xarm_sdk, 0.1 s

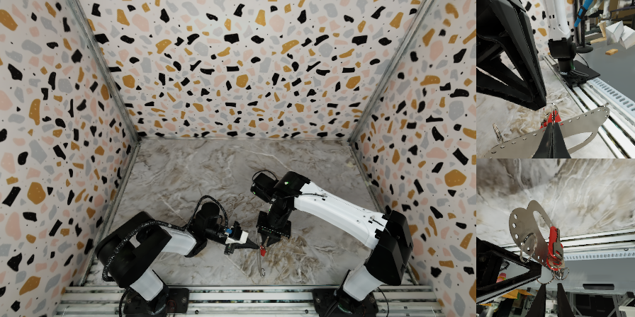R 137 -42 160, -32 23 -92, -30 -94 -13, 12. L 133 -10 132, -31 -94 -12, -93 33 -18, 2. Camera -121 57 875, 64 -1 -76, 0 -100 2
right.set_servo_cartesian([137.2, -42.2, 160.5, -171.9, 21.6, -14.9])
right.set_gripper_position(109)
left.set_servo_cartesian([132.8, -9.6, 131.8, -124.6, -77.7, -164.1])
left.set_gripper_position(14)

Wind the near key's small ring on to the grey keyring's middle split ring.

right.set_gripper_position(105)
left.set_servo_cartesian([131.8, -9.3, 129.7, -127.4, -78.3, -161.3])
left.set_gripper_position(0)
